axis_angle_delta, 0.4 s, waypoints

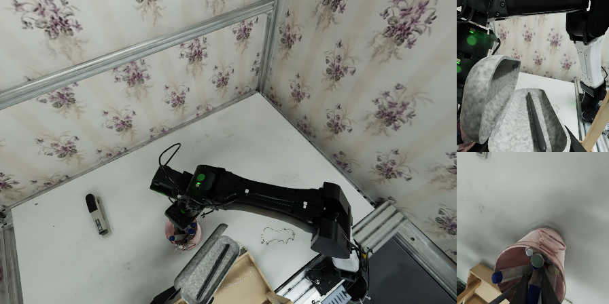R 355 34 137, 13 37 -92, 35 -88 -31, 14. L 170 69 223, 31 -95 1, -95 -31 4, 65. Camera 151 1 757, 44 -28 -86, -54 -84 0

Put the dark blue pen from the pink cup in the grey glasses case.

right position: -0.1 0.5 -2.1; rotation: 0.03 0.82 0.57 0.9; gripper: 1.3
left position: 0.0 0.0 0.0; rotation: -0.63 0.77 0.07 0.1; gripper: 2.5
